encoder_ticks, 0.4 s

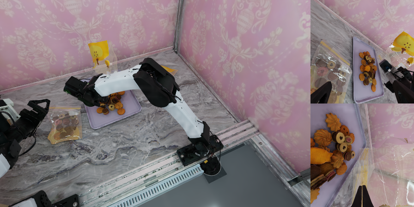R joints 50 127 100 -36 58 -30, 424 -11 137, 80 -35 -49, 44 -20 87, 3. L joints 2 58 27 9 26 -40, 330 241 190, 84 -41 -36, -3 -70 72, 95. Camera -200 -9 712, 58 -25 -78, -40 -92 -1
2622,3489,3184,1640,2705,1705,3,2071,2709,2357,2146,2342,1597,95

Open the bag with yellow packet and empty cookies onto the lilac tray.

2614,3490,3116,1734,2692,1709,0,2071,2709,2357,2147,2342,1597,95
